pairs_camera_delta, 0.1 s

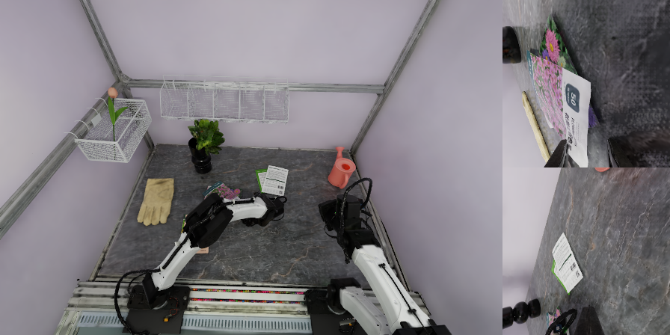R 277 148 814, -6 -22 97, 36 91 22, 0. L -59 186 949, -57 -3 82, 41 86 31, 30. Camera 867, 2 -65 -76

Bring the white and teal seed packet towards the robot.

R: position x=+0 y=+0 z=+0 rotation rx=+0.0 ry=+0.0 rz=-0.1 | L: position x=-17 y=-9 z=+12 rotation rx=-0.3 ry=-0.4 rz=-0.5 grip=-5
